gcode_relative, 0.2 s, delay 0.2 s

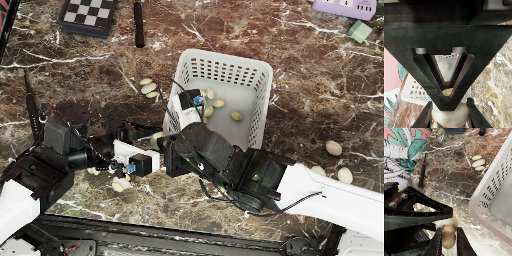R 207 46 174, 47 62 -63, 33 -78 -52, 17. L 214 68 161, 29 -86 -43, -80 3 -60, 41. Camera -10 -7 883, 33 0 -94, -1 -100 -1

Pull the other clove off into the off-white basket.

T1 G91 G1 X-7.5 Y-11.9 Z9.0 A-0.1 B0.2 C0.0 S0.0
T2 G91 G1 X3.0 Y1.3 Z-2.4 A-6.8 B-0.3 C-5.2 S0.0
